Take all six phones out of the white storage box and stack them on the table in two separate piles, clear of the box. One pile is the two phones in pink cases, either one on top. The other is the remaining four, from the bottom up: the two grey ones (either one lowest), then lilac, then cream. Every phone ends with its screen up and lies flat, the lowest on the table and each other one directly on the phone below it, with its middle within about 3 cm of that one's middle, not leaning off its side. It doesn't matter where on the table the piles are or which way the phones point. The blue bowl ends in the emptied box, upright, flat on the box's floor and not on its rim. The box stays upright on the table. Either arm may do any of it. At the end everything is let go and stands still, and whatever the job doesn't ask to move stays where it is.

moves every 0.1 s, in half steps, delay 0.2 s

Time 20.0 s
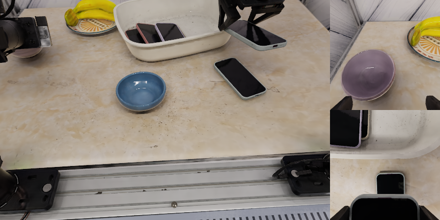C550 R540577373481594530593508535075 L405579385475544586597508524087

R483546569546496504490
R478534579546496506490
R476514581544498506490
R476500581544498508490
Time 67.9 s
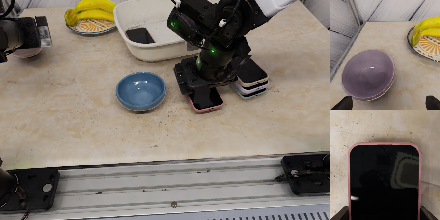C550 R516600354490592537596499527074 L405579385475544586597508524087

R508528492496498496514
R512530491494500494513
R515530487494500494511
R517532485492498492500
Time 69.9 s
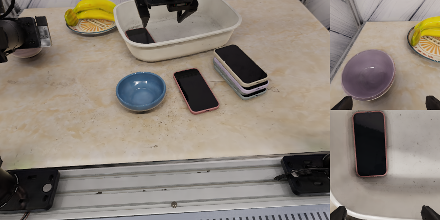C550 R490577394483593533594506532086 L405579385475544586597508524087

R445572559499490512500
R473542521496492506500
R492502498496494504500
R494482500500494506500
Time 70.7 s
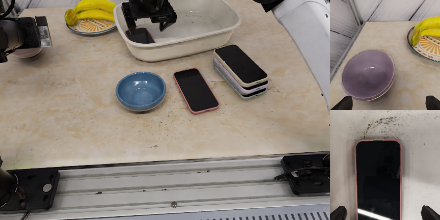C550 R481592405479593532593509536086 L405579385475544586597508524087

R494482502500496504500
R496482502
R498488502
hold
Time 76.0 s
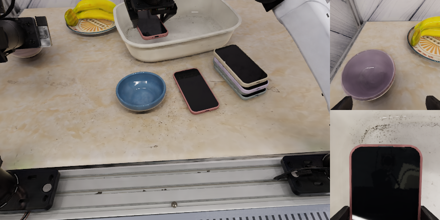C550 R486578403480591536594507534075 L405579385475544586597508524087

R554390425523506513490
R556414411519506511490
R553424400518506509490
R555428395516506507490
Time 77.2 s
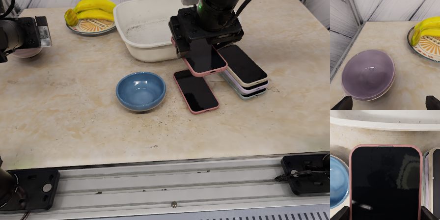C550 R514579354488593534595501531075 L405579385475544586597508524087

R470544539521506517490
R474536535519506513490
R478524533517504511490
R480506531517504511490
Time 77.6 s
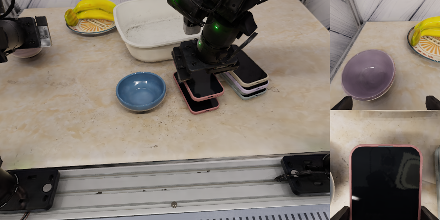C550 R514594354488593535596502529075 L405579385475544586597508524087

R483496527515502511490
R499490514510502502490
R514490503504502494490
R512484505504502494490
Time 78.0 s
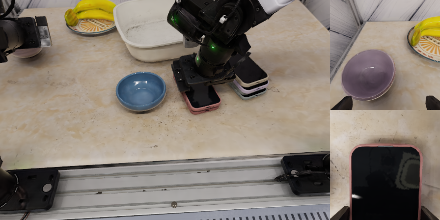C550 R514600354487592536596502529075 L405579385475544586597508524087

R510482506504502494490
R504480510506502498490
R504480510506502498490
R504480510506502498490
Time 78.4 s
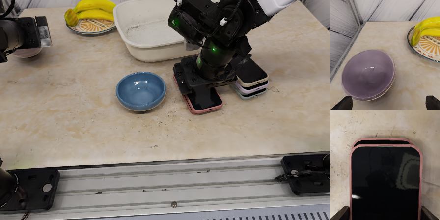C550 R516600353489593535596501529075 L405579385475544586597508524087

R504480510506502498490
R504480510506502498490
R502480510506502498490
R498482510506502500490
R494482510506502504490
R490484509506500506490
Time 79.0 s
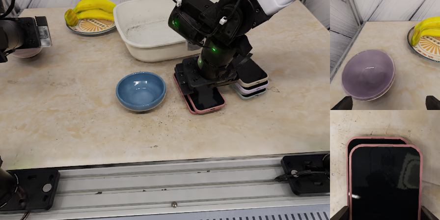C550 R518600353493593536596497528075 L405579385475544586597508524087

R486486509504500508490
R488490507504500506490
R490494506
R492498504
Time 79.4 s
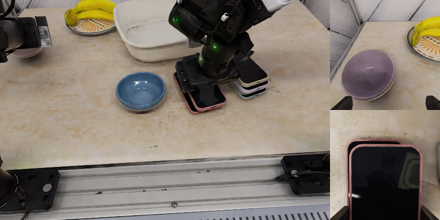C550 R517598354492593537596498528075 L405579385475544586597508524087

R494498502
R496500502
hold
hold
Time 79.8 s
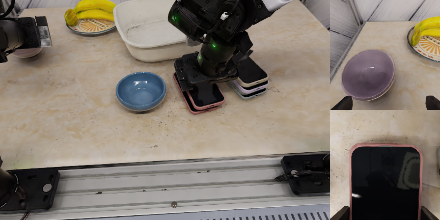C550 R516598354491592538596498527075 L405579385475544586597508524087

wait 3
R500510498
R500518498
R500520498
R504524494
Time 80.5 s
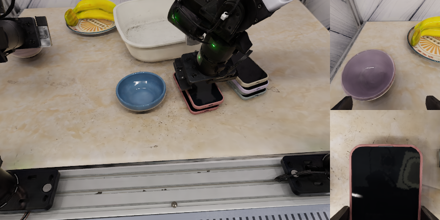C550 R515597355489591539596500527075 L405579385475544586597508524087

R508526492496500496514
R511526489494500494512
R513528489494500494510
R515528487492500492500
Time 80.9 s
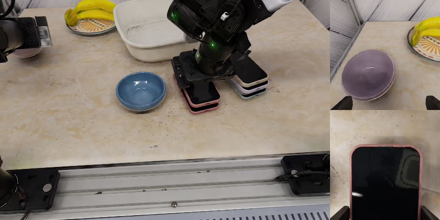C550 R514597356487590541596501527085 L405579385475544586597508524087

R517530485492498492500
R517528485492498492500
R523506477490500492500
R523476475488502491500
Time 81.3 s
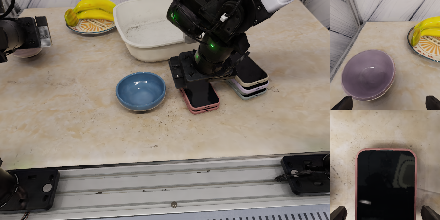C550 R515599355488591540596500527086 L405579385475544586597508524087

R506442464486512503500
R488414457483522515500
R446402453484530533482
R416408452486534543482
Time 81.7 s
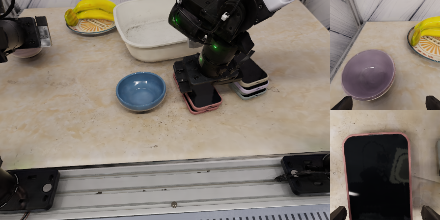C550 R516595351491593535597500523086 L405579385475544586597508524087

R390434465488534549471
R373454482491532554481
R416476492492524536478
R462494494491516518488
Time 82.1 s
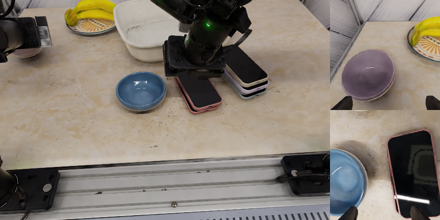C550 R501584346476591534597522510050 L405579385475544586597508524087

R490494496494510508494
R494490498496506504500
R494490500
R494490500
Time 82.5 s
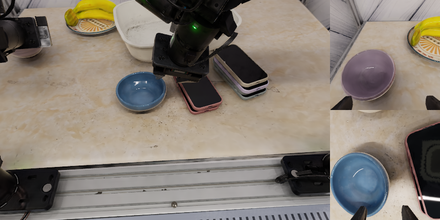C550 R497585345473590534596528502039 L405579385475544586597508524087

R494490500
R494488500
R494490500
R494492500
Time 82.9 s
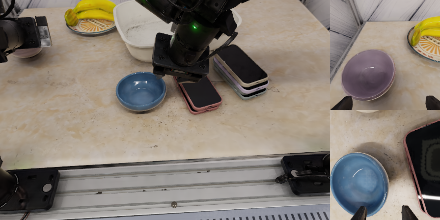C550 R497584345473590534596528501039 L405579385475544586597508524087

R498496500
hold
hold
hold
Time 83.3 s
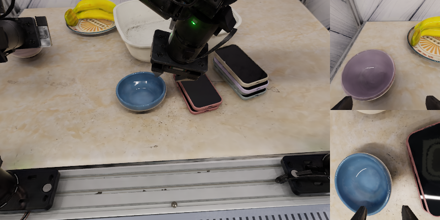C550 R496583345473590533596529501039 L405579385475544586597508524087

hold
R485510513504500508500
R469520527507500514500
R469534528507500512500
R479548523506498508500
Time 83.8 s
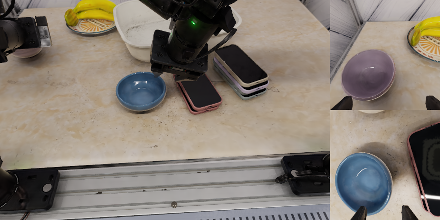C550 R493584346469589534595532502039 L405579385475544586597508524087

R491550520
R493546522502500502500
R493540522
R493538518
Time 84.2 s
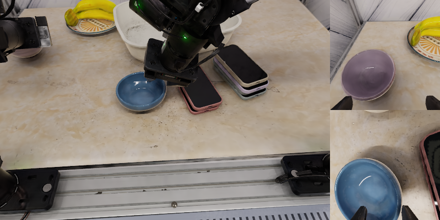C550 R491590348468588534594533502039 L405579385475544586597508524087

R497530514502498500500
R499526512
R512526503498498494500
R524528497496500490500
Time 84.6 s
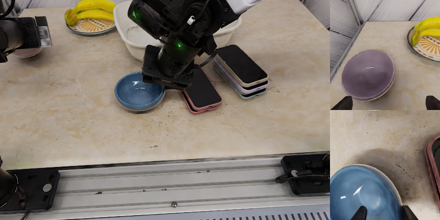C550 R490594350468588534594533502039 L405579385475544586597508524087

R524522495496500490500
R522520497496500492500
R520518497498500492500
R518516499498500494500
